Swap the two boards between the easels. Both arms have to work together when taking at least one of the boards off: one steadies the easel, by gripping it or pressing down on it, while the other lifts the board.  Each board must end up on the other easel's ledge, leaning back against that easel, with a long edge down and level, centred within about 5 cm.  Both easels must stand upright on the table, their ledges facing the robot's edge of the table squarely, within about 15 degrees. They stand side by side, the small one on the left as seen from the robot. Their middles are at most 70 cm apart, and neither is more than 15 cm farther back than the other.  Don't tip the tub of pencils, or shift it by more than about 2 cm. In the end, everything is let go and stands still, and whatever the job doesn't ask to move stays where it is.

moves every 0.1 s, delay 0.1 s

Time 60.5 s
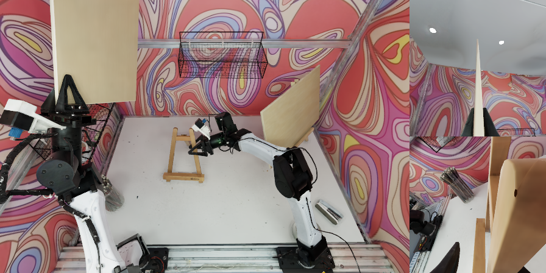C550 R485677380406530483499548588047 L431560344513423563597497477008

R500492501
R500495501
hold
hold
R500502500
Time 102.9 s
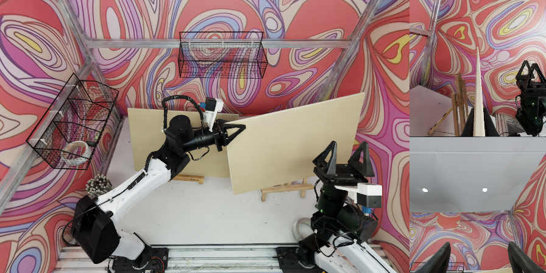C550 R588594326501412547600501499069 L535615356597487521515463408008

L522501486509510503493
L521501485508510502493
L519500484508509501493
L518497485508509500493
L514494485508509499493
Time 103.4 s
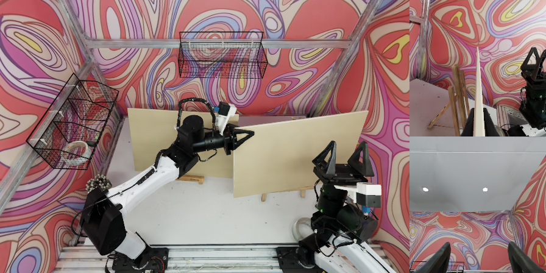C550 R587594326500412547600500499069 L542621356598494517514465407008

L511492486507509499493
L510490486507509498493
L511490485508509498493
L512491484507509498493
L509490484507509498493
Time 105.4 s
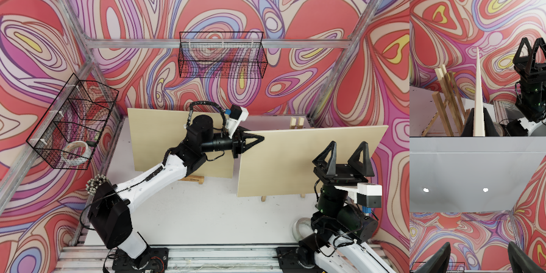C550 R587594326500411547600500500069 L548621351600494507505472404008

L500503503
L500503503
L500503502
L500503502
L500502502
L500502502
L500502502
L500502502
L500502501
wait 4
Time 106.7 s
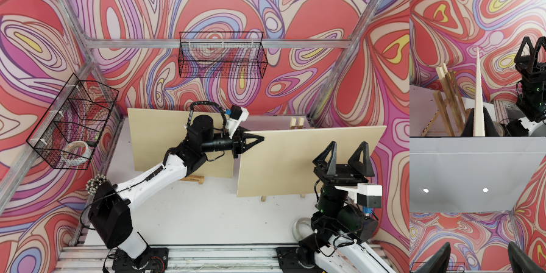C550 R587594326500411546600500500069 L548621352600495508506472404008

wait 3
L499501502
L499502505
L498507511499499499493
L498510517
L496513523499499498493
L495514526498499498493
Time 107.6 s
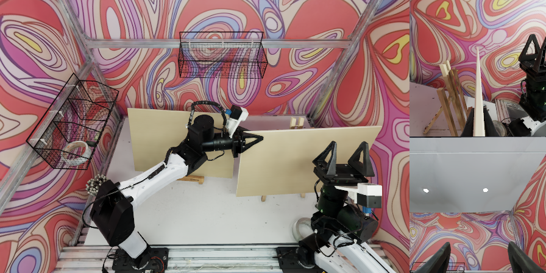C550 R587594326500411546600500500069 L548625357599496510508470405008

L495512522498500497493
L496511518499501497493
L497509512499502497493
L498509508499503497493
L499505503499503497493
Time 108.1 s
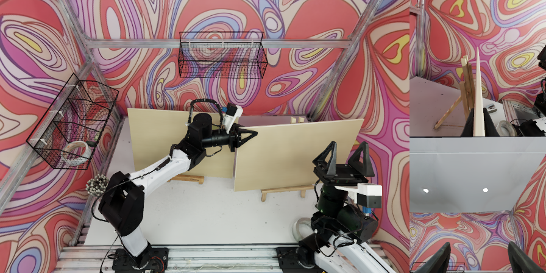C550 R587594326500411546600500500069 L547631366599496513511467406008

L499507502499503497493
L498508502498503498493
L498509502498502498493
L497512502497502499493
L498514502496502499493
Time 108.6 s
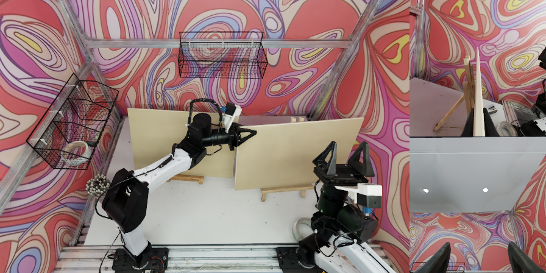C550 R587594326500411546600500500069 L547632367599494512509467406008

L498514502496502499493
L498515504495501500493
L498515504495501500493
L497513504495501500493
L498512503496501500493
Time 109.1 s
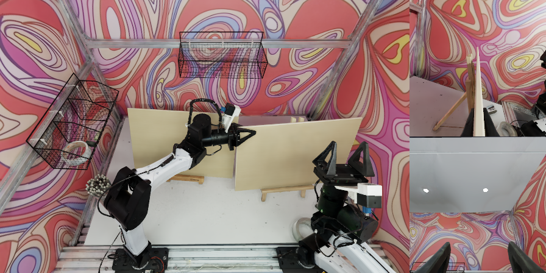C550 R587594326500411546600500500069 L547634369599494512509464407008

L498511502496501500493
L498510500497501500493
L498509500
L498509500
L498509500
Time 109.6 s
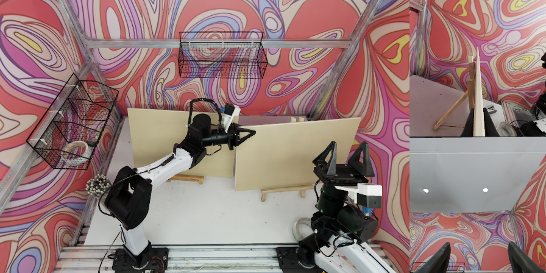C550 R587594326500411546600500500069 L547634369599494512509463407008

L498508500
L499507499
L500506499
L501506498
L502506499
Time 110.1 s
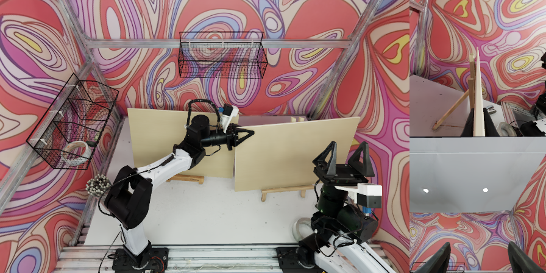C550 R587594326500411546600500500069 L546635370599493512509463408008

L502506499
L502506499
L501506499
L501505499
L501505500
L501505500
L501505500
L501505500
L500505500
L500505500
L501505500
L501505500498501501528
L500505500499501501528
L500505501499500501521
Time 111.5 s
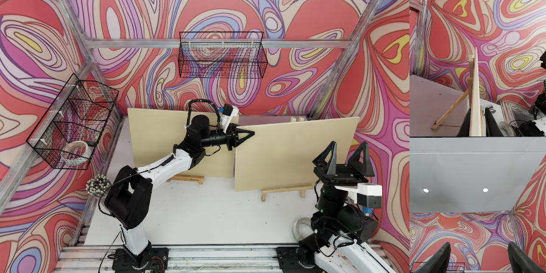C550 R587594326500411546600500500069 L546635369599493510507462408034

L500503502
L500502502
L500502503
L496502503
L493501502
L484500500
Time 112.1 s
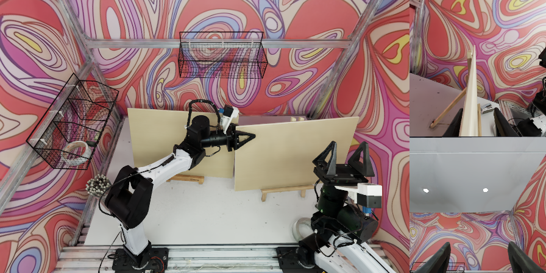C550 R587594326500411546600500500069 L546637369599494510507461408034

L474497499501498500500
L462491496502497499505
L456481491504497497505
L455474484505496497507
L458472481506495497505
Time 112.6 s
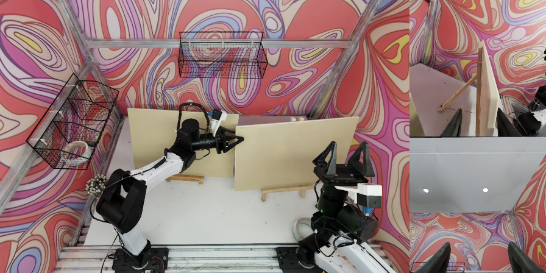C550 R587594326500411546600500500069 L533641370599497516514457411040

L465472477505492497509
L472475477504491498507
L478480480503490499500
L485486490502492499500
L489490493501491500505
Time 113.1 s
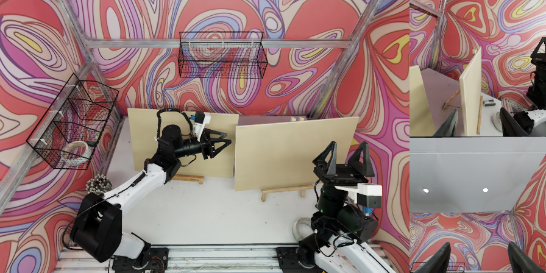C550 R587594326500411546600500500069 L522633361597494524520461410048

L490492494501491500505
L490491492501491500500
L490487491503492500500
L491487492503493500500
L493491494503495500500
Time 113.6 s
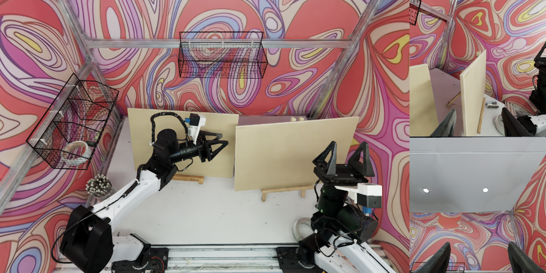C550 R587594326500411546600500500069 L519632359594495532528460413053

L493493494502495500500
L494492493502495500500
L494491492503495500500
L495489493503496500500
L495491496503497500500
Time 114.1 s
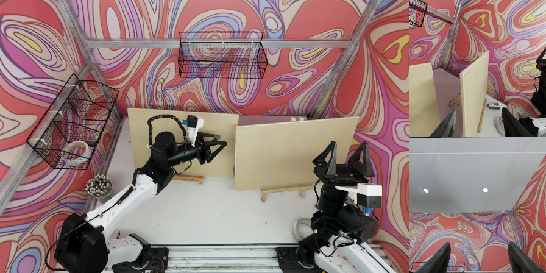C550 R587594326500411546600500500069 L518631358593495536531460414053

L496493497503498500500
L497493497503498500500
L497492497503498499500
L497492497503498499500
L498493497503499499500
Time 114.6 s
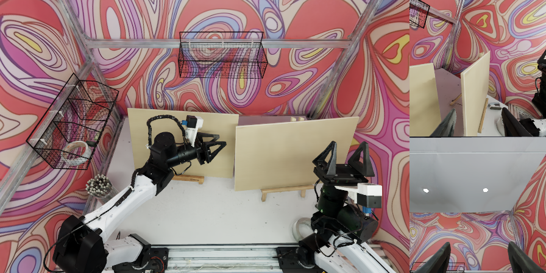C550 R587594326500411546600500500069 L517631358592495538533460415053

L499495498
L500498499
hold
hold
hold
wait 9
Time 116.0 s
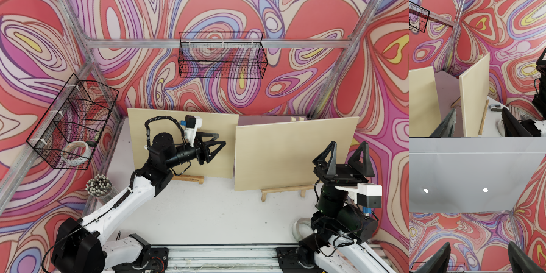C550 R587594326500411546600500500069 L517630357592494538533462414053

done
